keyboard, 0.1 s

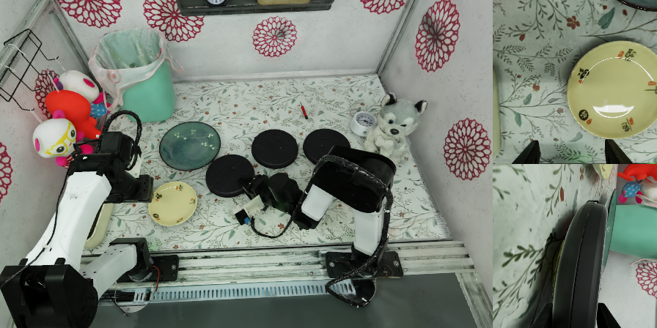R -25 798 441, -74 38 56, -31 -92 23, 33. L -312 716 368, -1 97 24, 100 1 2, 54. Camera 832, -2 84 55, 100 2 0

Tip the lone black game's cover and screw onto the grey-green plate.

R> x33
